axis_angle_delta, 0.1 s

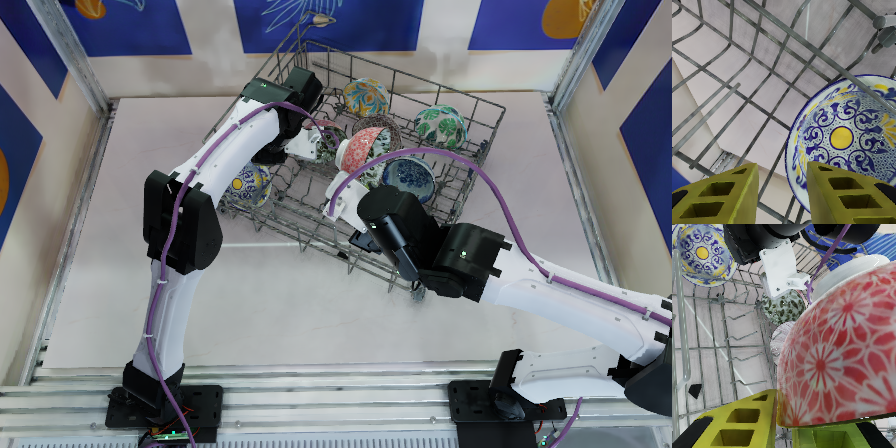R 258 -49 293, 83 32 -46, 55 -58 60, 6. L 472 145 161, 41 36 -84, -90 1 -44, 24. Camera -179 -4 938, 52 0 -86, -2 -100 -1

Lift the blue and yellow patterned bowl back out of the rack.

right position: -0.1 0.2 0.7; rotation: 0.98 -0.18 0.12 4.7; gripper: 0.0
left position: -0.4 1.0 1.1; rotation: 0.98 -0.15 0.10 2.2; gripper: 2.4
